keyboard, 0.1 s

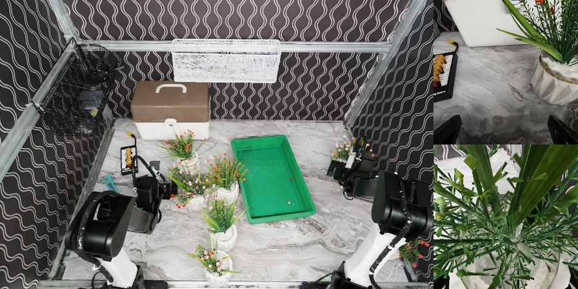R 525 852 575, 27 60 76, 94 0 -33, 98. L -210 831 513, 0 42 91, 100 4 -2, 99. Camera 894, 1 77 63, 100 -1 0

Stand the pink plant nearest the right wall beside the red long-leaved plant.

R> d2 f2 w5 z2
